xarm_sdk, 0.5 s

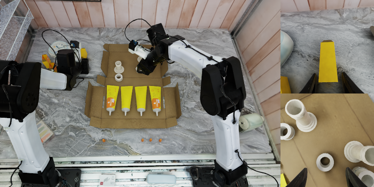R 476 -29 47, 25 43 -87, 87 -49 1, 65. L 530 266 15, 84 -6 -53, -7 -100 0, 43. Camera -5 8 702, 45 -3 -89, -2 -100 3
right.set_servo_cartesian([475.8, -28.6, 47.1, 179.5, -29.9, 61.0])
right.set_gripper_position(595)
left.set_servo_cartesian([530.0, 265.8, 14.6, -179.9, -57.8, -4.0])
left.set_gripper_position(396)

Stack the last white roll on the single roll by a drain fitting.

right.set_servo_cartesian([477.3, -23.3, 23.5, 179.7, -29.5, 60.9])
right.set_gripper_position(603)
left.set_servo_cartesian([533.4, 264.7, 24.5, -179.9, -59.8, -4.5])
left.set_gripper_position(405)
